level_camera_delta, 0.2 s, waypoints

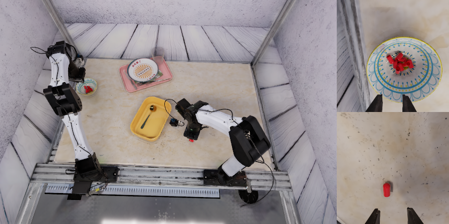R 127 890 362, 6 100 0, 37 -2 93, 30. L -485 840 662, -4 99 14, 100 5 -6, 21. Camera 951, 1 87 48, 100 -1 0

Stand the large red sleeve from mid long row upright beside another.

R503501495498499499501 L500503500500500500501
